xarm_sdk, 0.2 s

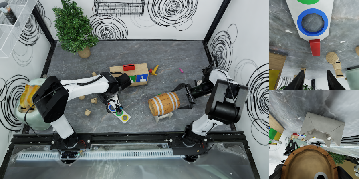R 184 -242 126, -8 80 -60, -91 -31 -29, 91. L 235 138 74, 35 35 -87, -70 71 0, 39. Camera -199 -8 881, 51 -2 -86, -2 -100 1
right.set_servo_cartesian([184.2, -241.6, 125.9, -154.1, 48.1, -51.3])
right.set_gripper_position(815)
left.set_servo_cartesian([235.2, 137.6, 73.8, 179.7, 30.0, -135.4])
left.set_gripper_position(353)

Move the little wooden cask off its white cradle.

right.set_servo_cartesian([196.5, -247.0, 170.5, -141.0, 31.8, -34.9])
right.set_gripper_position(451)
left.set_servo_cartesian([235.3, 137.6, 73.8, 179.6, 30.0, -135.6])
left.set_gripper_position(361)
